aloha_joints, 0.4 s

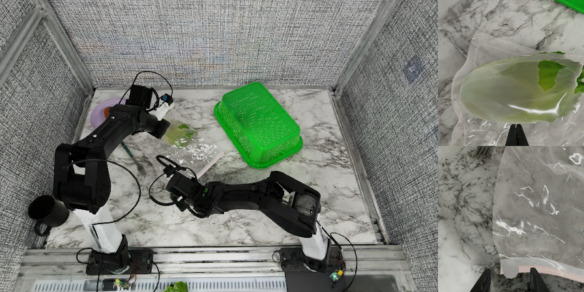R joints 66 117 69 -3 12 17, 231 134 30, 44 46 -77, 71 -70 -1, 35. L joints -9 108 82 -36 12 23, 449 198 111, 42 -28 -86, -57 -82 -1, 0. Camera -106 13 894, 52 -2 -85, -2 -100 2
[-0.160, 1.892, 1.431, -0.625, 0.205, 0.396, 0.00, 1.156, 2.038, 1.199, -0.059, 0.206, 0.297, 0.38]

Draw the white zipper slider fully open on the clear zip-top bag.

[-0.160, 1.899, 1.433, -0.654, 0.201, 0.397, 0.00, 1.157, 2.062, 1.187, -0.024, 0.209, 0.285, 0.39]
